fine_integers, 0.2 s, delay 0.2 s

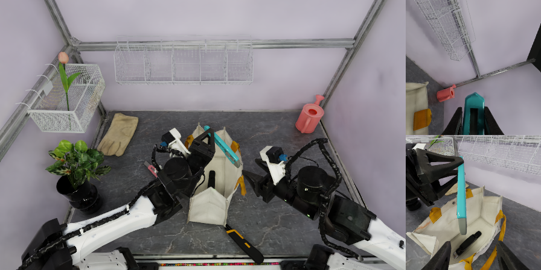R 215 -86 313, 73 63 -27, 65 -76 -2, 54. L 308 35 351, 91 -40 12, -23 -25 94, 24. Camera -115 59 866, 63 -1 -77, -1 -100 0
21491,-8596,31263,-20713,-7500,-15643,5386,30808,3454,35082,14380,6316,11889,2432

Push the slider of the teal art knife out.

23411,-6425,31090,-22260,-8310,-13851,5404,30817,3439,34955,14442,6316,11887,0
